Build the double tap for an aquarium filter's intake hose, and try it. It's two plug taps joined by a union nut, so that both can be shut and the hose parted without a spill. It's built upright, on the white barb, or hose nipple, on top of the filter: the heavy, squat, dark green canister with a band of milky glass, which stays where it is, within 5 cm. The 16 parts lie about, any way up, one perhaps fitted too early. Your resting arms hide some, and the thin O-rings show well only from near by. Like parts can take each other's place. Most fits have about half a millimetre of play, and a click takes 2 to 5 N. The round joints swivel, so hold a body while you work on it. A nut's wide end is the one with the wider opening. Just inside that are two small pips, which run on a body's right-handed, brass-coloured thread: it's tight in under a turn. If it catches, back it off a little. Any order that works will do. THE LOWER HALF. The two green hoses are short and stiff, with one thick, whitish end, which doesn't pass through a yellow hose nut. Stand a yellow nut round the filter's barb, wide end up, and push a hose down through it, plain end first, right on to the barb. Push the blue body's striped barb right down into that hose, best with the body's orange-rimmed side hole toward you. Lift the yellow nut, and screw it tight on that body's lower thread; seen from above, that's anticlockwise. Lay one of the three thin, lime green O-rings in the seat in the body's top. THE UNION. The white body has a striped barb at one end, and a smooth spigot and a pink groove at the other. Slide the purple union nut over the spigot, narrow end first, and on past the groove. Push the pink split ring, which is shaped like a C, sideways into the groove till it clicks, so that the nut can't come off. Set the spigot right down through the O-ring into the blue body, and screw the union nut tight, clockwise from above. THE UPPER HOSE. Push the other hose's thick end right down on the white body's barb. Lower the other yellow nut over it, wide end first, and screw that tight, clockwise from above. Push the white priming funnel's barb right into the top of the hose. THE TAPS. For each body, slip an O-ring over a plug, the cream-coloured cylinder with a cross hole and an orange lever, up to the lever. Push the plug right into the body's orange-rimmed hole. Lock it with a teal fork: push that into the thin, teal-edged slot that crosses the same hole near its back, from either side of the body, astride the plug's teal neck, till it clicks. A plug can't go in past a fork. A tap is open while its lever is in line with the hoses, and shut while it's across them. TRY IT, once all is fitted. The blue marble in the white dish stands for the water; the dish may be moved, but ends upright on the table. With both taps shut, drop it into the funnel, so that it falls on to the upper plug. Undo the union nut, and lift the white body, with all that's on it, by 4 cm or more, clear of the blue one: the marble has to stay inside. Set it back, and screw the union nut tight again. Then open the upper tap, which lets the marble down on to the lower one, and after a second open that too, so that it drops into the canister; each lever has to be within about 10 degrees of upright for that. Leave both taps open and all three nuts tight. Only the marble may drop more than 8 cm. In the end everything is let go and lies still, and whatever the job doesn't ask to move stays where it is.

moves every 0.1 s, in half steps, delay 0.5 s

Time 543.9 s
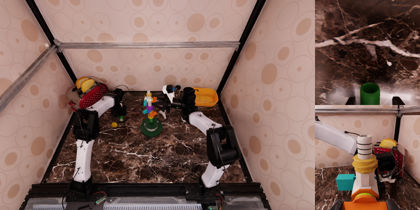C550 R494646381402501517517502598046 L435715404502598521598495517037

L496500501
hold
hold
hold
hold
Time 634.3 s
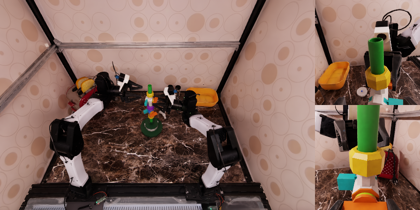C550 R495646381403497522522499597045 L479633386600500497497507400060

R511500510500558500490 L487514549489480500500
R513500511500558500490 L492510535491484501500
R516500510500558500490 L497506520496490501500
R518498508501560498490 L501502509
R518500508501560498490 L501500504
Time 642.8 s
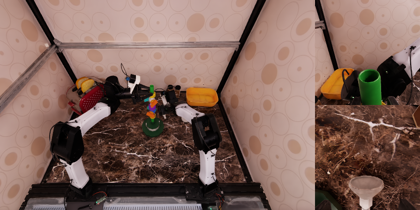C550 R512698408474578557592501540075 L494629381600496508508508401027

R506532494489504496500 L502540505485500505500
R506524494491504495500 L502540505485500505500
R504510495 L502540505485500505500
L502540505485500505500
L502540505485500505500
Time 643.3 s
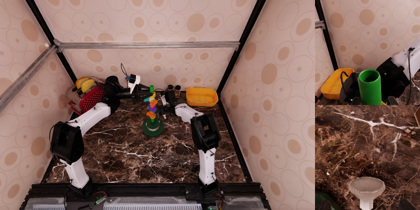C550 R511699409474578557592501539075 L494629381600496508508508401027

L502540505485500505500
L502540505485500505500
L502540505485500505500
R493512513504500501500 L502540505485500505500
R490522522 L502540505485500505500
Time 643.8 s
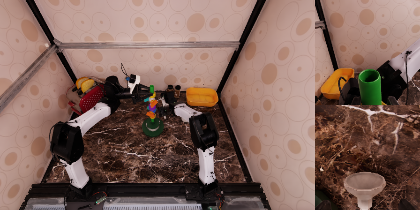C550 R512703408477581554593501537075 L494629381600496508508508401027

R488530530506500500500 L502540505485500505500
R488528528506500500500 L502540505485500505500
R490522524506500500500 L502540505485500505500
R490512522506500502500 L502540505485500505500
R492510523506500502500 L502540505485500505500
R493512519 L502540505485500505500
R495516515 L502540505485500505500
R495518513 L502540505485500505500
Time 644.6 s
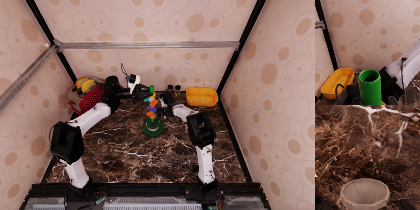C550 R511709410478582554593500537075 L494629381600496508508508401027

R495514513 L502540505485500505500
R496508511 L502540505485500505500
R497502509 L502540505485500505500
R499498510 L502540505485500505500
R497500508 L502540505485500505500
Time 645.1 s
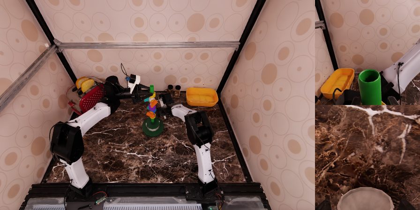C550 R510711412478581554593500537075 L494629381600496508508508401027

R497500508 L502540505485500505500
R498502506 L502540505485500505500
R499502504 L502540505485500505500
R502502501 L502540505485500505500
R502500501 L502540505485500505500
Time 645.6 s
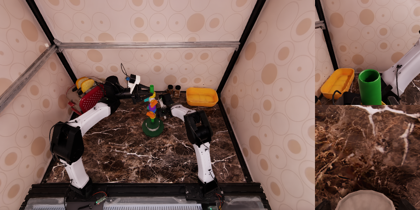C550 R510712413478581555593500537075 L494629381600496508508508401027

L502540505485500505500
L502540505485500505500
L502540505485500505500
L502540505485500505500
R501500498498500499473 L501518503485500505500
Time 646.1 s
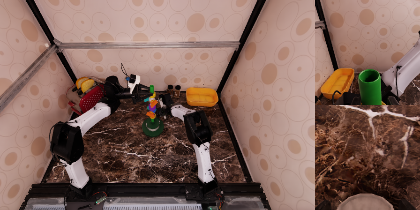C550 R509712414478580556593500537075 L494629381600496508508508401027

R501500498498500499473 L497496501485500505500
R503500499498500499485 L497496501485500505526
R501502498498500499491 L498498499490500505526
R501502498498500499491 L498492499497500501514
R501502498498500499491 L496464494510500495500
L494442492520498490500
L495434490525498490500
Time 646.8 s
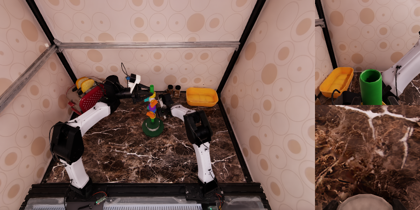C550 R509712414478580556593500537058 L494629382600498508508503400033

L495436490525498490500
L495438490524498491500
L472442482522502491500
L453448477520506492500
L437464480512506496500
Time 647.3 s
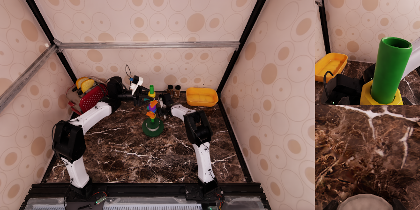C550 R509712414478580555593500537058 L494637383600505508509489401052

L440492483504506499500
L455512484497508501500
L469520485495508502500
L475516487497506501500
L479512488
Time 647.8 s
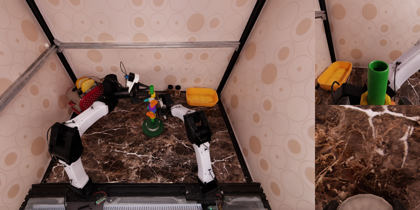C550 R509712414478580555593500537058 L489628382600500510510499400052

L481508489
L482508490497504501500
L482508492
L482512492497502501500
L484512490
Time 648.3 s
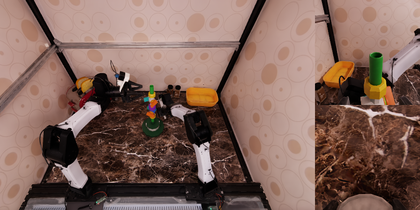C550 R509712414478580555593500537058 L480627382600499510510500400052

L493514491
L497514490
L501514492
L501514492
L501512492
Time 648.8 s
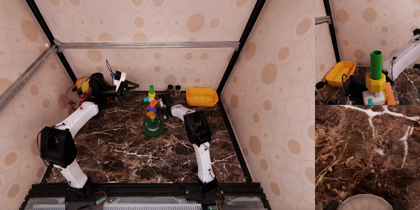C550 R509712414478580555593500537058 L476626382599499510510501401052

L501514492
L500510494
L499506496
hold
hold
hold
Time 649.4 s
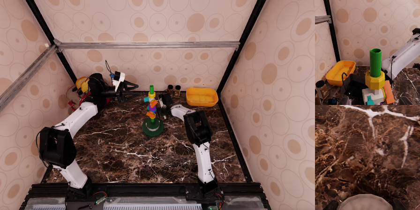C550 R509712414478580555593500537058 L476627381599499510510501401052

hold
hold
R501488496498500499490
R503478492496500499490
R508456496500498500490
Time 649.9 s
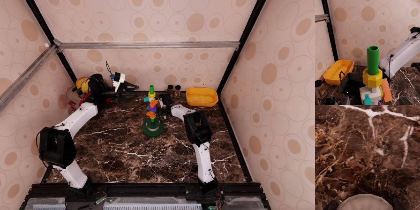C550 R509712414478580555593500537058 L476628381600499509509501400052

R512436502505494504490
R525414509514492507490
R533390516526490511490
R543366517535490514490
R545358511539488516490
R539354505540486518490
R534354501542484519490
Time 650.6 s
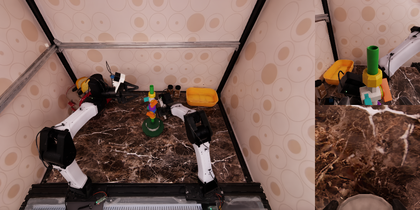C550 R510712413478582553593500538058 L476628381600499509509500400052

R529344495546484520490
R525334490549484523490
R515320482551484524490
R509314474553484525490
R498358476540486518490
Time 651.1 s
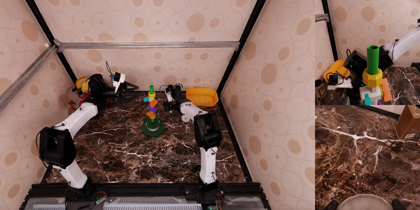C550 R520694416471571564592502539058 L476628381600499509509500400052

R490362469540488518490
R485362463540488520490
R479350450543490523490
R473326444546490525490
R478358454540492520490
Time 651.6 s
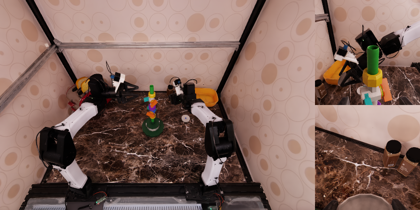C550 R526668416460549577590505544058 L476628381600499509509500400052

R468364451538494520490
R462372444538494520490
R451368434537494521490
R449352427543494523490
R450350425543496523490
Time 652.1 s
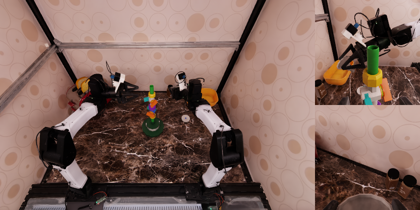C550 R525646411452528583587505548058 L476628381600499509509500400052

R452358424541498523490
R453374428537498521490
R456384432535500521490
R463390436531500519490
R467392436531502519490
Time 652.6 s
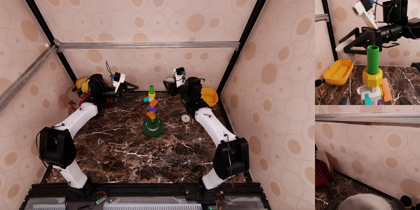C550 R513624402445504583583504555058 L476628381600499509509500400052

R473390438531502519490
R475386438531502519490
R483404445529500519490
R491426452524500515490
R497448461519500511490
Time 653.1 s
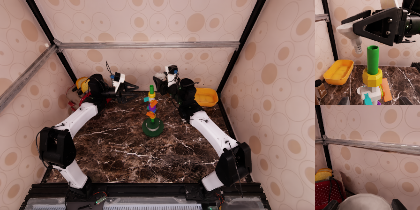C550 R500612393442490581581503559058 L476628381600499509509500400052

R501460466516500510490
R505474472513502507490
R510486478511502506490
R510496482508502503490
R510498482506502502490
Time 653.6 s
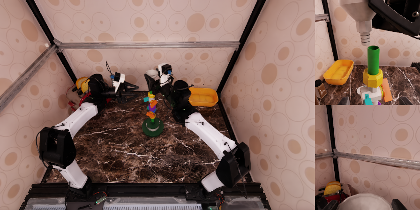C550 R492602386441478577579503561058 L476628381600499509509500400052

R509496480508502503490
R511492481508502503490
R509488480508502503490
R509486480506502502490
R509486480506500502490
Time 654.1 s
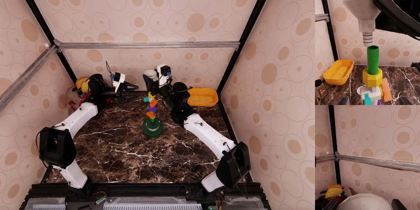C550 R490603385441475577579503562058 L476628381600499509509500400052

R511486481506500502490
R511486481506500500490
R508486482506500500490
R507488487
R503490491
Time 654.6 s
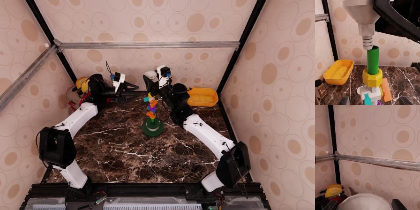C550 R490604385441475577579504562058 L476628381600499509509500400052

R502492494
R499496497
hold
hold
hold
